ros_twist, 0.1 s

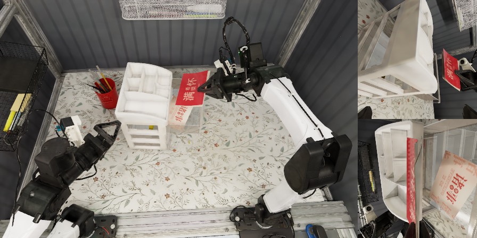R 371 -105 280, 25 82 -51, -7 -51 -86, 2. L 232 183 266, 82 -49 -30, 1 -52 86, 96. Camera -94 -2 851, 53 -3 -85, -5 -100 0

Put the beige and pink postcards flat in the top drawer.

right_twist: {linear: {x: -0.012, y: 0.022, z: -0.129}, angular: {x: -0.34, y: 0.13, z: 0.12}}
right_gripper: {position: 0.000}
left_twist: {linear: {x: 0.000, y: 0.000, z: 0.000}, angular: {x: 0.00, y: 0.00, z: 0.00}}
left_gripper: {position: 0.096}
